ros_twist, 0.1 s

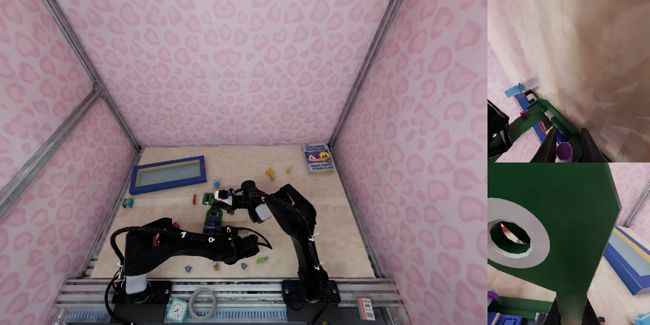R 328 66 89, 11 98 -17, 97 -7 23, 17. L 221 4 31, 73 14 -67, -68 10 -72, 25. Camera -114 -80 884, 64 1 -77, 0 -100 -2

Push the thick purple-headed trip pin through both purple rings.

right_twist: {linear: {x: 0.000, y: 0.000, z: 0.000}, angular: {x: 0.00, y: 0.00, z: 0.00}}
right_gripper: {position: 0.000}
left_twist: {linear: {x: -0.001, y: -0.003, z: -0.003}, angular: {x: 0.00, y: 0.00, z: 0.00}}
left_gripper: {position: 0.025}
